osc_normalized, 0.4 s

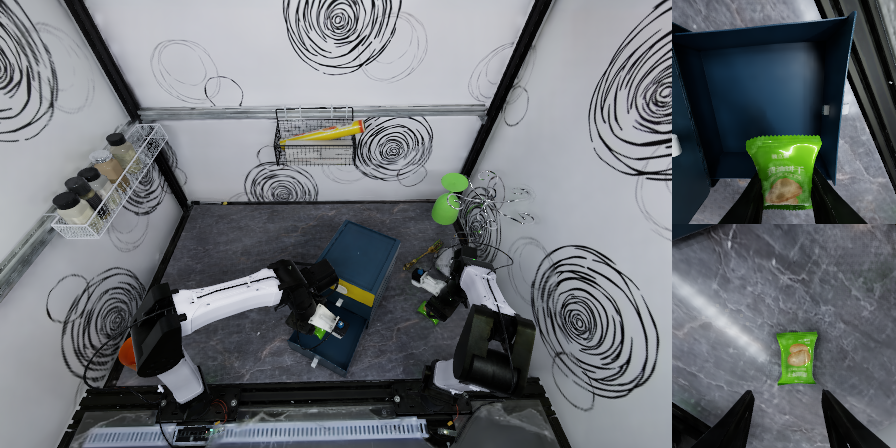R 223 -359 72, 11 12 -99, 71 -71 -1, 60. L 162 6 116, -2 -18 -98, -87 48 -8, 39. Camera -158 -36 884, 67 -3 -74, -3 -100 1

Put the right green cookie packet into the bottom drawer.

[0.055, -0.048, -0.027, 0.003, 0.005, -0.002, -0.31, 0.000, 0.000, 0.000, 0.000, 0.000, 0.000, 0.20]
